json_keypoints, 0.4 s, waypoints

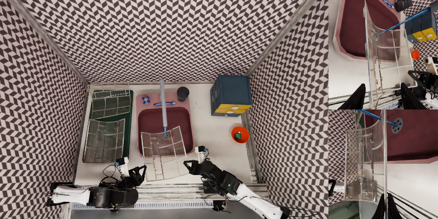R 133 -87 179, 35 71 -61, -3 -64 -76, 2. L 108 147 250, 63 -49 -61, 10 -72 69, 51. Camera 89 27 1150, 35 0 -94, -1 -100 0
{"right": {"points": [91.0, -172.1, 252.6, 133.2, -79.8, 187.6, 132.6, -94.0, 170.9]}, "left": {"points": [32.7, 206.0, 322.9, 111.6, 121.7, 274.7, 104.5, 173.0, 225.8]}}

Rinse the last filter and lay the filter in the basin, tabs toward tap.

{"right": {"points": [96.2, -170.6, 265.4, 148.8, -78.3, 208.8, 148.9, -90.3, 192.8]}, "left": {"points": [32.3, 205.5, 320.1, 109.8, 120.7, 270.3, 104.3, 174.0, 222.6]}}
